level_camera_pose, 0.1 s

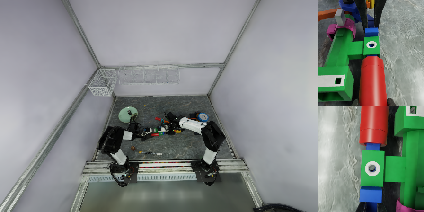R 48 841 360, -44 90 -4, -13 -2 99, 12. L -72 855 347, 91 39 11, 10 3 -99, 25. Camera 889, -1 78 62, 100 1 0
R512710340456590496487498599012 L482714337591539511510503401025

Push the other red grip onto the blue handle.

R506707341447585496484494599000 L485711337593535509508506400000
